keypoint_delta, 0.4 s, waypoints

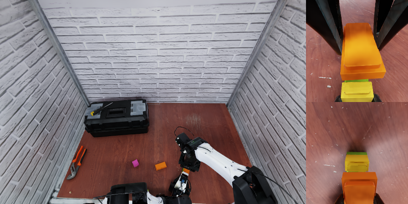R 167 820 281, 1 100 -1, 91 -1 -41, 30. L 145 874 243, 43 33 84, 89 1 -45, 30. Camera 891, -2 72 69, 100 3 0

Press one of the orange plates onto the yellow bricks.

R501511500528499487472500512 L500500500473499513527500486
